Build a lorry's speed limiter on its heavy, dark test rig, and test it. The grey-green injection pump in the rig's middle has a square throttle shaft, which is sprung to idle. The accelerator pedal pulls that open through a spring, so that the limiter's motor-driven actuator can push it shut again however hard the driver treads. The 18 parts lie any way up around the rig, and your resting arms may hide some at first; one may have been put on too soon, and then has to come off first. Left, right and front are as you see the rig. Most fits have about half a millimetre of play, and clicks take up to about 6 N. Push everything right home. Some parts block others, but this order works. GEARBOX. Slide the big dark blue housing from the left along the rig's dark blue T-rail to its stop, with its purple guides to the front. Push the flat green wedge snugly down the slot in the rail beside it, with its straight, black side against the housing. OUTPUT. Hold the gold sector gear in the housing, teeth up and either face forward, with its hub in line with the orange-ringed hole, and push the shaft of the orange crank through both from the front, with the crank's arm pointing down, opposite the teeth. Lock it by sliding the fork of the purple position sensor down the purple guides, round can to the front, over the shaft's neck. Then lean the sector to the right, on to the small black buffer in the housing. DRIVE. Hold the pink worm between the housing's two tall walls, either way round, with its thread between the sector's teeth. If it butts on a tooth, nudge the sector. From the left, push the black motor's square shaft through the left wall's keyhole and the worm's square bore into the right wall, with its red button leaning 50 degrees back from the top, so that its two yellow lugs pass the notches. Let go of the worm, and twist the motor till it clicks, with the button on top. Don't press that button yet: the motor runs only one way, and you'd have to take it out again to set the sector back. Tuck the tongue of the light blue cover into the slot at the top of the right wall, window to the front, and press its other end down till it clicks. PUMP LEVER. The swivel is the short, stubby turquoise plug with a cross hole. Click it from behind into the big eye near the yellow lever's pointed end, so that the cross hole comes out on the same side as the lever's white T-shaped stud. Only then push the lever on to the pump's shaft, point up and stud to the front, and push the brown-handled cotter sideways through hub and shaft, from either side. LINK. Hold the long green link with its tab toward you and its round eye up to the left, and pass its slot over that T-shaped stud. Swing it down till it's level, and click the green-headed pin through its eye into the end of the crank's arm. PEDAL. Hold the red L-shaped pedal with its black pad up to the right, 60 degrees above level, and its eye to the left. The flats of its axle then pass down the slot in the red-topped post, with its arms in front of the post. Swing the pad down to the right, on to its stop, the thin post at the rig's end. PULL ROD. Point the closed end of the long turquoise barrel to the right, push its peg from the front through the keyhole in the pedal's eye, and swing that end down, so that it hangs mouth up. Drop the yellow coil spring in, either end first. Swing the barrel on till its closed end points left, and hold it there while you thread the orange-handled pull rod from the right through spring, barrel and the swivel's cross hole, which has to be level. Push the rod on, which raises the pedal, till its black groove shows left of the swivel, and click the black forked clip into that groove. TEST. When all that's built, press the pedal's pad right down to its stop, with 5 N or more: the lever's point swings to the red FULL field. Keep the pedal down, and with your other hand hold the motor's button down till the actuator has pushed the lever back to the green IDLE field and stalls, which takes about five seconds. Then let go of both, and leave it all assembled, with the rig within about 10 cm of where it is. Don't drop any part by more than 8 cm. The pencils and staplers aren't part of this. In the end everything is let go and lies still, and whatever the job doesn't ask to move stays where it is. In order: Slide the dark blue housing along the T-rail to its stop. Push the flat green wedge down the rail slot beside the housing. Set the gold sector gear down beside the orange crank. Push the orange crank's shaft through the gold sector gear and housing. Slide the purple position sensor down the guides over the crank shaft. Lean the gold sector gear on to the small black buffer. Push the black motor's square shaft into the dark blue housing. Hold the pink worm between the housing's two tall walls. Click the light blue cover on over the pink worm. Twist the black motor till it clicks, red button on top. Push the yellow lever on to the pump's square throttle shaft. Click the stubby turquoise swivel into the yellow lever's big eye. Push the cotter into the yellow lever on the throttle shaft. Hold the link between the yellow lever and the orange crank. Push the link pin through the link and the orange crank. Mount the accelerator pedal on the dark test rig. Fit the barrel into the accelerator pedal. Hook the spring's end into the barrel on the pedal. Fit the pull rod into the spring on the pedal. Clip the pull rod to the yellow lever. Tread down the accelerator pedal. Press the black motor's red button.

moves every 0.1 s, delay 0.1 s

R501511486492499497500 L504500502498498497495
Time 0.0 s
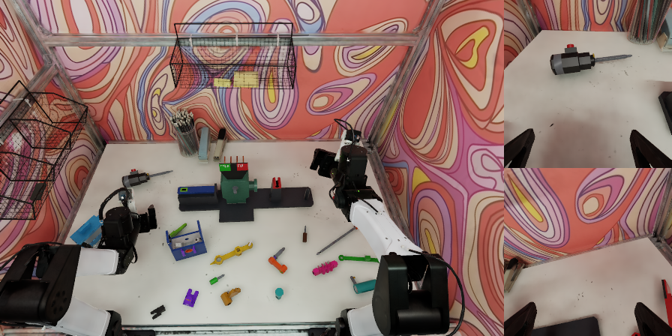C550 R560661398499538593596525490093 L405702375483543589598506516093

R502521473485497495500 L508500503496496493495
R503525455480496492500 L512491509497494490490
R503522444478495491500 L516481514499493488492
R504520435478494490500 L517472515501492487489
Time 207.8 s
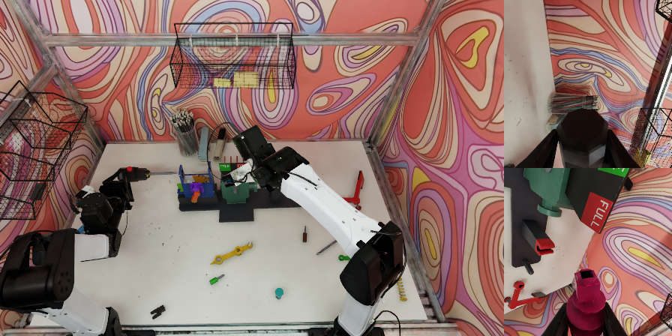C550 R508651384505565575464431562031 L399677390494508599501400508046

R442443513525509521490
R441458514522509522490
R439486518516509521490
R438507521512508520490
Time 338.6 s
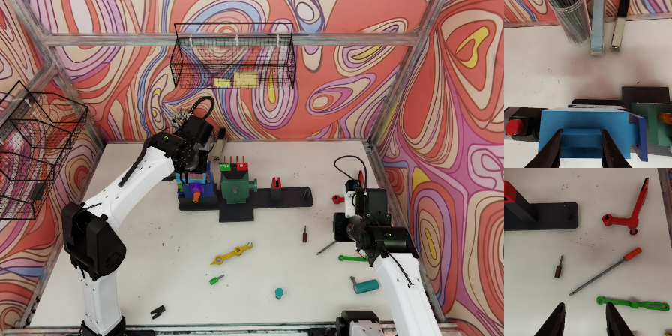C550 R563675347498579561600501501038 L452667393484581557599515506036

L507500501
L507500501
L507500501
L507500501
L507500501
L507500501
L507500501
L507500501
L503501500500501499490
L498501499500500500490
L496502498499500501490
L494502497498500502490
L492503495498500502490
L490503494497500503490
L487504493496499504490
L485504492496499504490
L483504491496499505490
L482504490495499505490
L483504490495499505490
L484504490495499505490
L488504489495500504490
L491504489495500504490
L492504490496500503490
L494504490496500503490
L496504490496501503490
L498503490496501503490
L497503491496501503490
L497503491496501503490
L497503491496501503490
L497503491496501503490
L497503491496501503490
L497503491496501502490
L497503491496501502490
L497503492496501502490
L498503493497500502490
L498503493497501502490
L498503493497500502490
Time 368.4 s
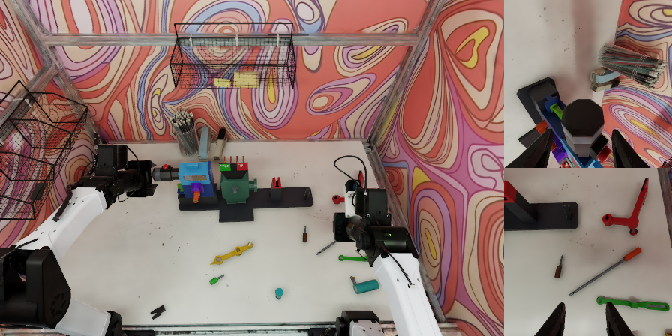C550 R563675347498579561600501501038 L424674387522568570496429571056

L499497494
L499496495
L499496496
L499496496
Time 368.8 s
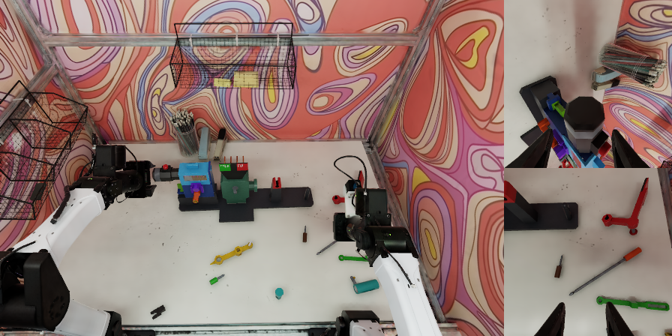C550 R563675347498579561600501501038 L424674386522569569496430571056

L499495496
L500497496
L500500498
L500502499
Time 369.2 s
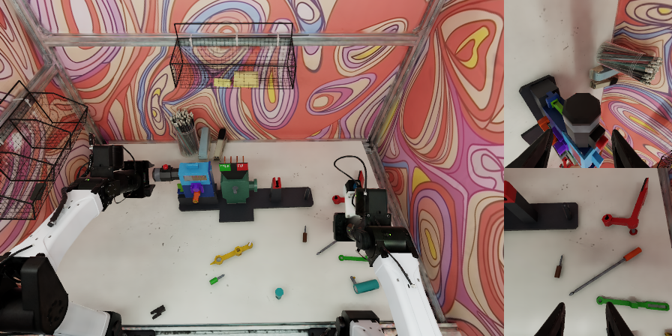C550 R563675347498579561600501501038 L424672386522568570497428570056

L500502500
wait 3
R489501503497490495500 L497503491500507512500
R477502506494479491500 L495505481501515523500
R462503511490468487500 L492503468502524533500
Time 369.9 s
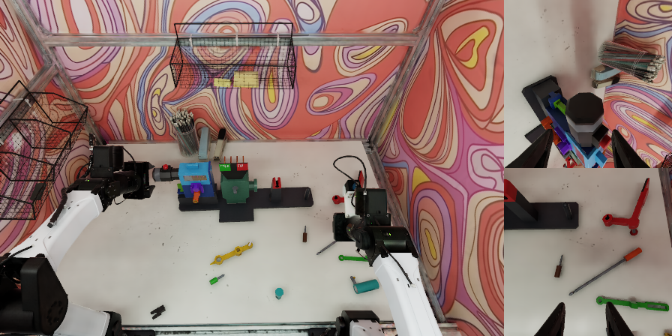C550 R561675348497580560600500505038 L424673384522569569503429570056

R454502515489461484500 L491500461504529539500
R448504514489458483500 L490499457504533542500
R446507511489456483500 L489502455503535544500
R444507506491455483500 L489505455502536545500
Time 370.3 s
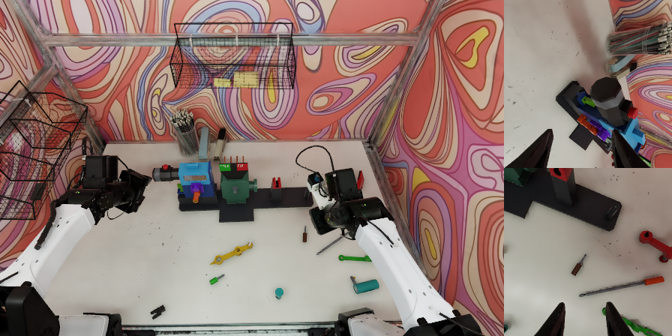C550 R548677353489587548592491538038 L421672374518572567539432562056

R443510504491455483500 L489507455501537545500
R441516498490454483500 L489509455500538544500
R440519494490454483500 L489509456499538544500
R439523488490454484500 L490511458498537542500
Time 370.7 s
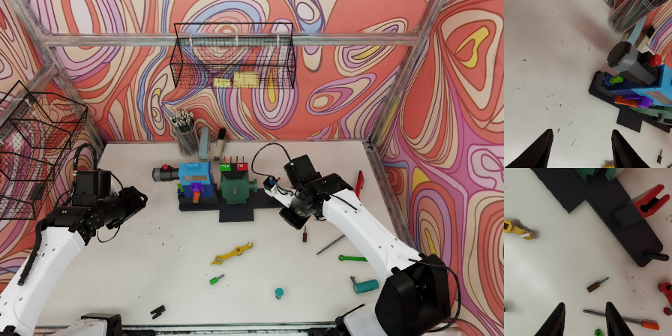C550 R528680356483593533562484577038 L418672360512575565581455538056

R439525483491453484500 L490511460498536540500
R440529476491453484500 L492509468499528532500
R441531472491453484500 L494506475500522524500
R444534466491454484500 L496503486500513515500
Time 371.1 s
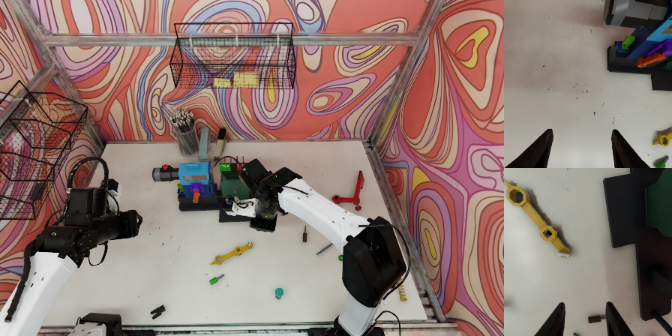C550 R503689353486598516510486598038 L416675347506578562599490503056

R446537463491455485500 L497502493499507509500
R457534465492463487500 L498502498499503506500
R466530470493470489500 L499502500499502504500
R485518480494482492500 L499501500499501503500
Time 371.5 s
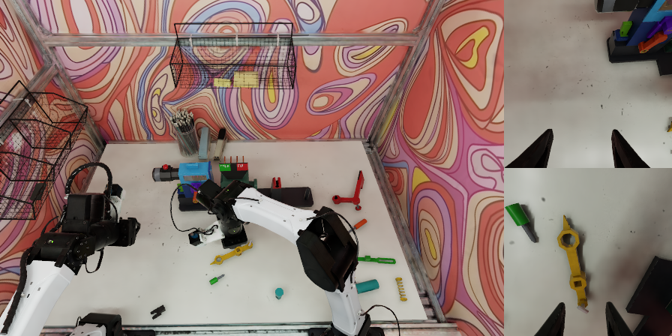C550 R483700343493600505466493594038 L415675344505578562600499495056

R497509489496490494500
R505503492496495495500
R506502493497497496500
R506502494497498496500
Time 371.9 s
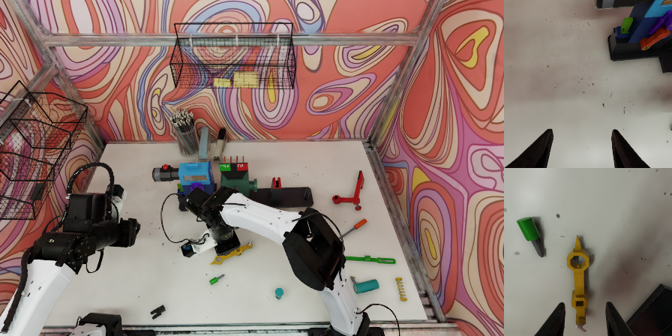C550 R479703341496600503456495590038 L415676344503579561600501494057

R507503494497499496500
R505503495497499496500
R503503496498499497500 L500498501
R502502497 L500498501
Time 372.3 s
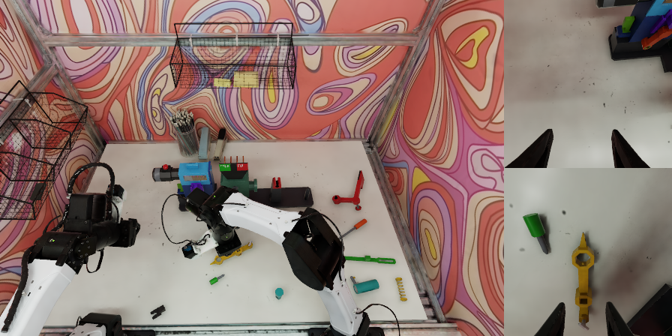C550 R480703340498600502455497589038 L415676344503579561600501494057

R501501498 L500498501
L500498501
L500498501
L500498501
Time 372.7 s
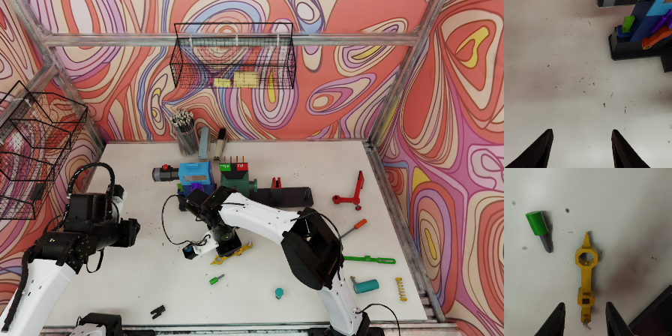C550 R481704340500600501455499589038 L415676344503579561600501494057

L500498501
L500498501
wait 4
R498506502500501501500
R496511503501501502500
R496517503
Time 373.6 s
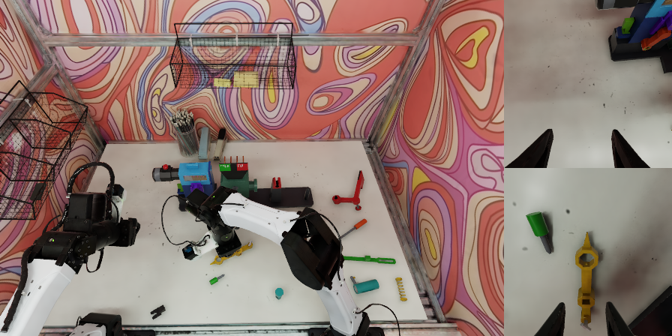C550 R480704340499600501455499589038 L415675344503579561600501494057

R499523502
R501525500499502499500
R502524499
R502520499
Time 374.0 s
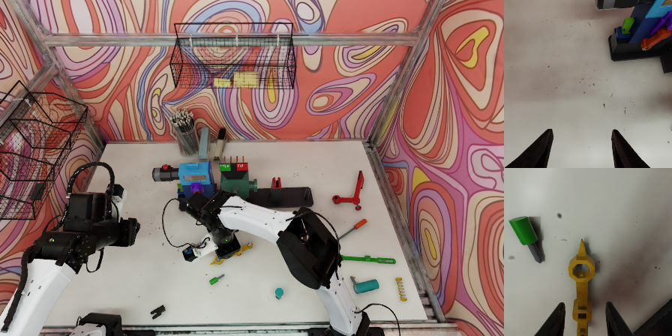C550 R480709340499600501455498589038 L415675344503579561600501494057

R503517499
R502515499
R502515499
R504515498499501499490
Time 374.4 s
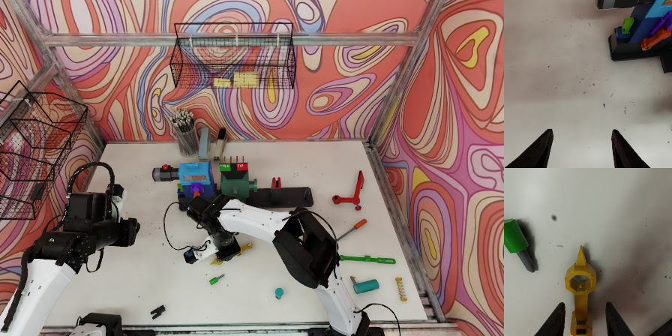C550 R480712340499600501455498589038 L415675344503579561600501494057

R505514497499501498490
R505511497499502498495
R504508497
R504507498
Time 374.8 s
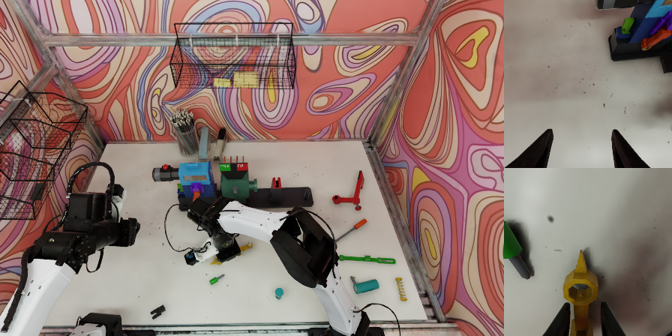C550 R480715340499600501455499589029 L415675344503579561600501494057

R504506498
R504506498
R504506498
R504505498
R503503499
R501502500
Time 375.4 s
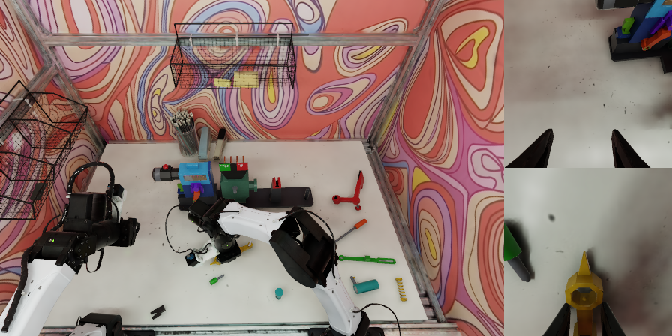C550 R481716339500600500456500590029 L415675344503579561600501494057

hold
hold
hold
hold
R501500500500499500471
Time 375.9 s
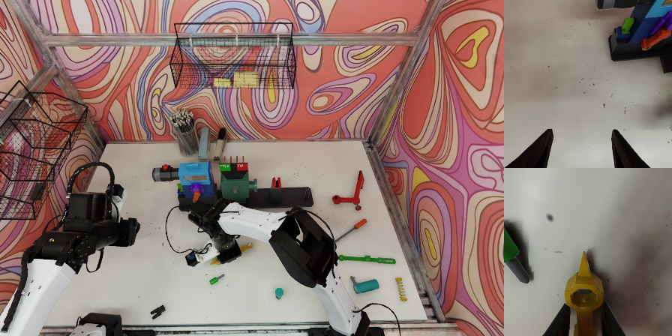C550 R481717339500600501456500590029 L415675344503579561600501494057

R501500500500499500471
R501500500500499500489
R501500500500499500488
R501499500500500500488
R502500498499500499490
R504500497
R506489496498501498490
R508479496498502497490
R511461501500509500490 L500500500500499500500
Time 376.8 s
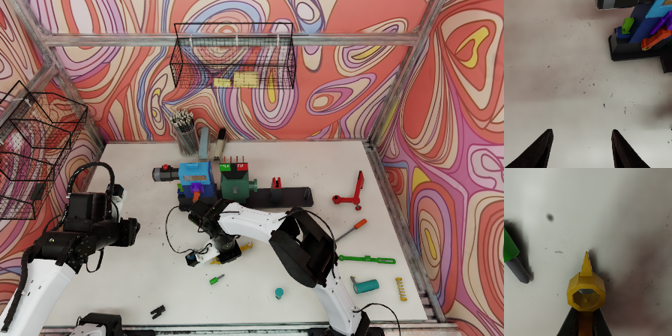C550 R481717339501600500456501590013 L415675344503579561600501494057

R510443509503517504490 L499500501501497500500
R514425519509529512490 L512502496502498500500
R519412525513539518490 L526505491503499500500
R531411524514547521490 L546510483504503498493
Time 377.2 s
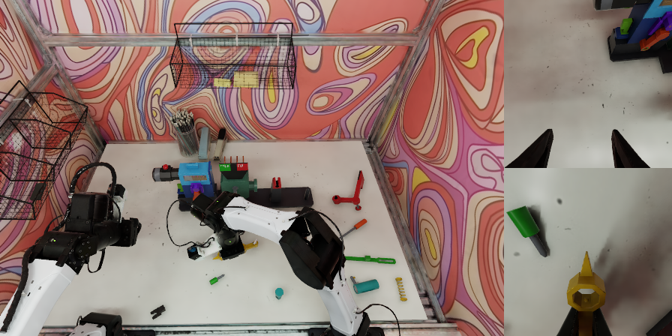C550 R485705340499600502471498596013 L418675344504578562600501492057

R540418518513551522490 L554516477505503497493
R545430511510552523490 L561519475504504496495
R546436508509552524490 L563518475505504495500
R546439505509551527490 L564517477505503495500
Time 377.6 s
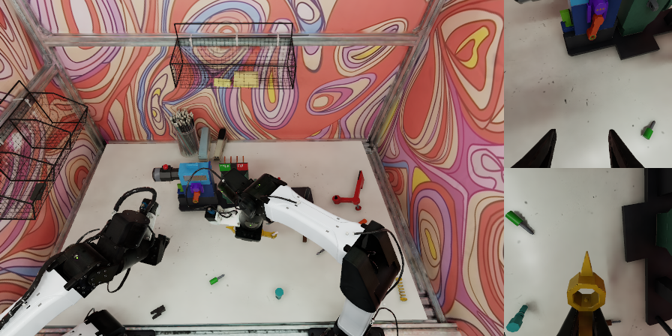C550 R498682345484597519520485597013 L441678335517576563597500474050

R546440503509550529490 L566518477504504495500
R545444499509548530490 L566520477504505495500
R543448497510545531490 L567518477504506495500
R536458495509536527490 L567516476504507494500
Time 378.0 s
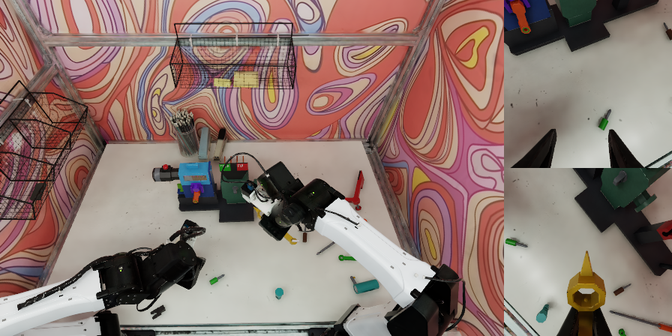C550 R514666343474589536565489575013 L466685324529575560591499458050

R531465495509528522490 L569514476504508494500
R517474501507518515490 L572510476505509494500
R507482505506511510490 L574508476505510494500
R500486507505507507490 L572509476505510495500
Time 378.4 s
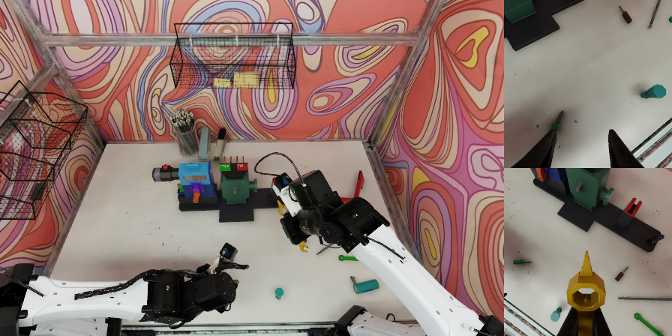C550 R523659339470583548583498555013 L488693314538574555583499444050

R499488507505505505490 L568510476505510496500
R499486508506504505490 L556511481505508498500
R499486508506503505490 L544511485504506500500
R499487506506502504490 L524507494504503500500
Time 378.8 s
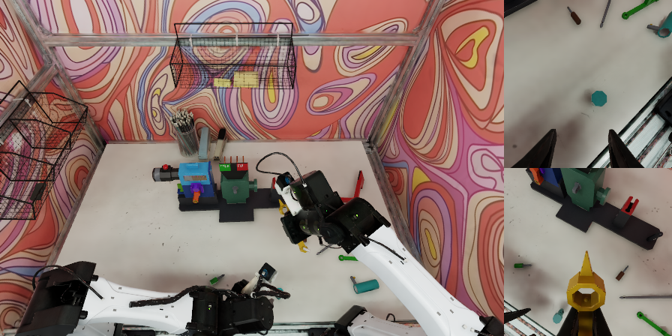C550 R523659340470582549585500552013 L510697305546572551575498434050

R500489504505501503490 L509503499503501500500
R501492503503501502490 L499501502503499501500
R500495502 L498501502503499501500
R500498501 L497501502503499501500
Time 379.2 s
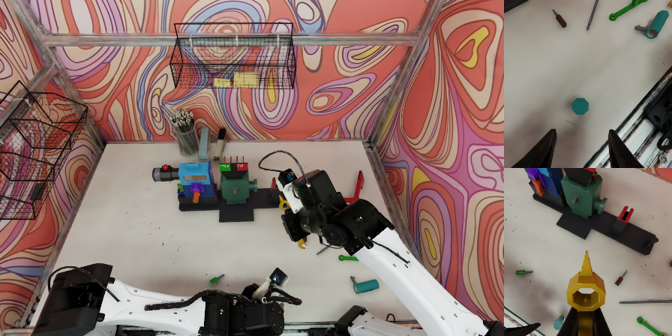C550 R523657341469579553586500551013 L515698304548572550574498432050

L497501502503499501500
L497502502
L497502501
L497503501
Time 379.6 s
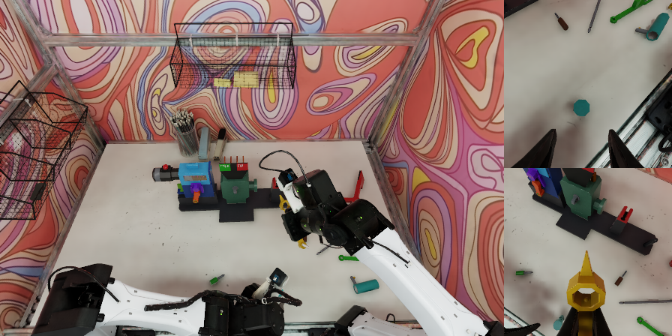C550 R523657341469579553586500551013 L515698304548570552574499433050

L497504500
L498504500
L498504500
L498504500
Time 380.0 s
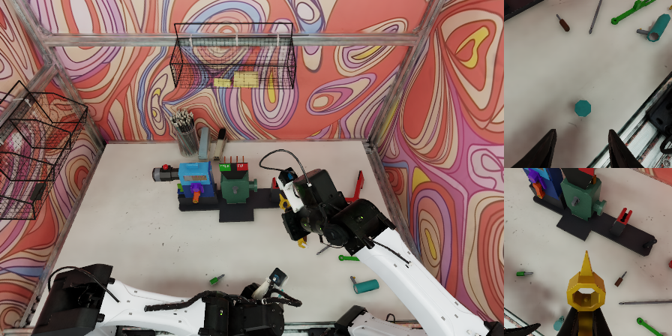C550 R523656341468579553586500551013 L515698305548570553574500433050

L498503500
L499502500
hold
hold
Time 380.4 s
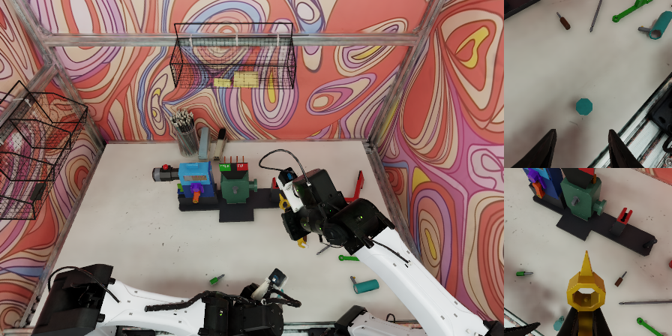C550 R523656341468579553586500551013 L514698305547570553574501433050

L506503503499501499500
L511506507499502498500
L513511510499503498500
L514512512499503498500
L512512512
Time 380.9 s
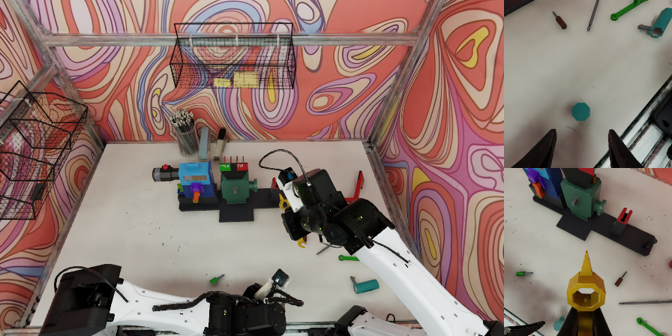C550 R523656341468579553586500551013 L516701305548570553573501432050

L510511510498502499500
L509509507
L509508506
L508506505498501499488
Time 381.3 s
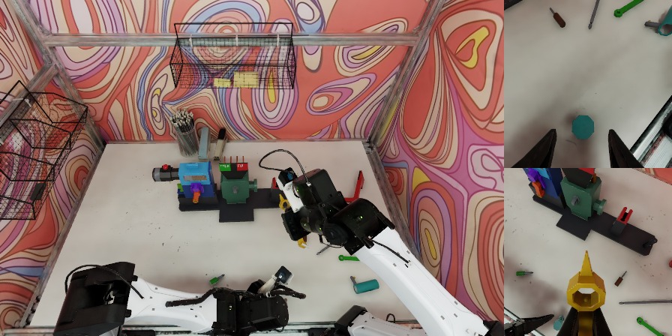C550 R523656341469579553586500551013 L518705309548570552573502431050

L507505505498500499488
L507501504498500498493
L507497503
L507494502498500497500
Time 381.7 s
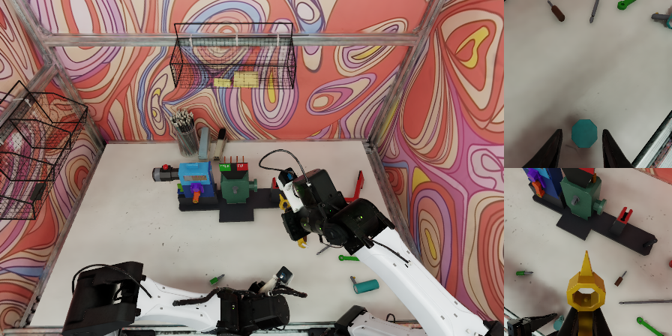C550 R523656341469579553586500551013 L519709310546571552573503431038

L507494502498500497500
L506494502
L506494502498500497500
L506495501
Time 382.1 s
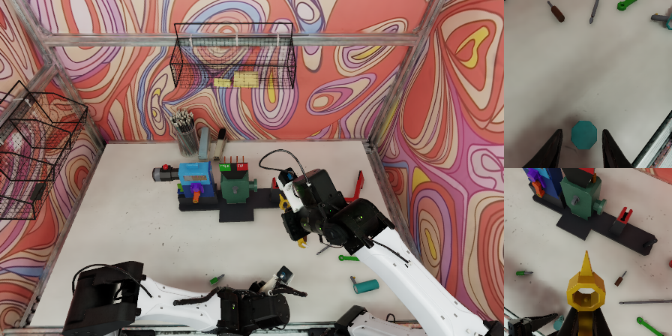C550 R523656341469579553586500551013 L519709310547571552573503431038

L505496501
L503497500
hold
hold
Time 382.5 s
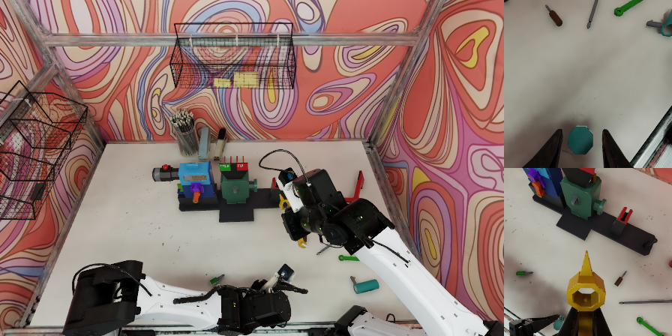C550 R523656341469579553586500551013 L520708311548571551572500431038

hold
L500500500500500500471
L500500500501500500471
L500500500501500500485
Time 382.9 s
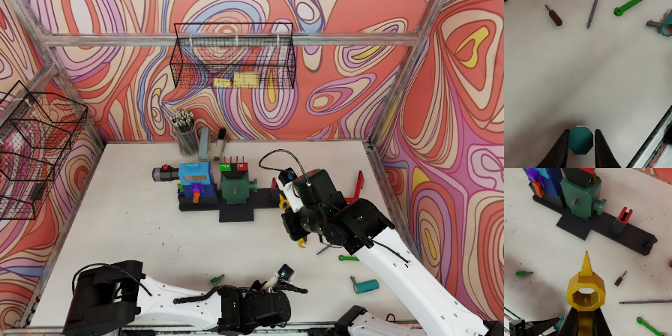C550 R523656341469579553586500551013 L520708310548571551572500431024

L500500500501500500489
L499500500500500501489
L499500500500500501489
L497502500
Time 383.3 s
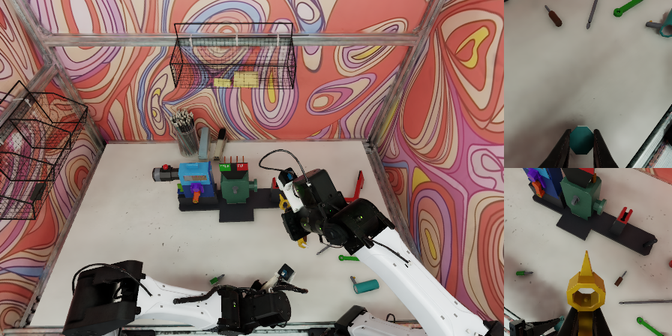C550 R523656341469579553586500551013 L520708311549571551572500431021

L495503500500500503490
L493495499499500504490
L491487498498500505490
L490479500494499504490
L490471502490497502490
L487473507483493499490
